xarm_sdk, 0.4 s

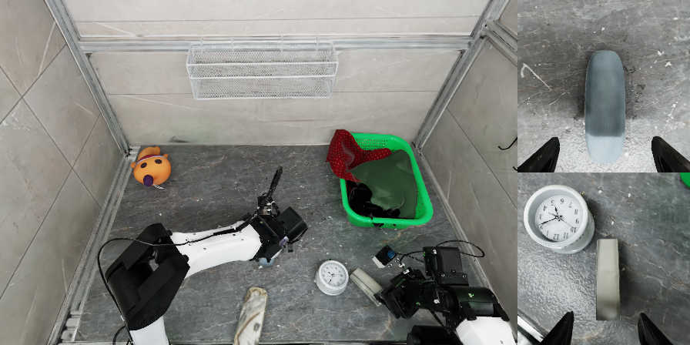R 147 -261 86, 40 29 -87, 59 -81 0, 59. L 291 43 88, 53 3 -85, 6 -100 1, 85. Camera -118 61 860, 65 0 -76, -1 -100 -1
right.set_servo_cartesian([147.2, -261.0, 85.9, -179.7, -29.7, 35.8])
right.set_gripper_position(547)
left.set_servo_cartesian([291.2, 43.4, 87.9, 179.6, -31.8, 3.6])
left.set_gripper_position(780)

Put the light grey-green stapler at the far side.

right.set_servo_cartesian([165.4, -252.3, 27.2, -180.1, -30.2, 36.8])
right.set_gripper_position(534)
left.set_servo_cartesian([321.8, 43.8, 33.3, 180.2, -31.5, 3.2])
left.set_gripper_position(790)
